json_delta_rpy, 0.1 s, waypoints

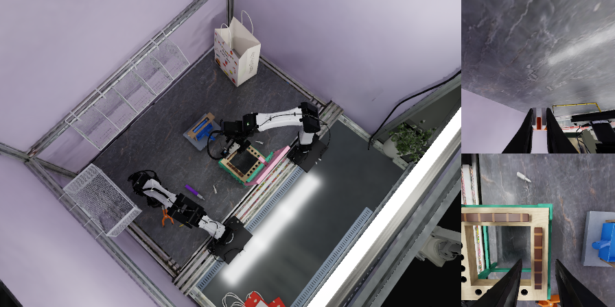R 236 -21 129, 0 35 -94, 100 0 0, 47. L 318 397 60, -29 18 -94, -51 -86 0, 17. Camera -11 290 1498, 18 -20 -96, -74 -67 0

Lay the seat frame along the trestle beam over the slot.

{"right": {"position": {"x": 1.8, "y": 7.0, "z": -16.0}, "rotation": {"roll": -0.4, "pitch": 0.1, "yaw": -0.4}, "grip": 0.45}, "left": {"position": {"x": -0.7, "y": -0.1, "z": 0.2}, "rotation": {"roll": 0.2, "pitch": -0.3, "yaw": 0.3}, "grip": 0.00}}
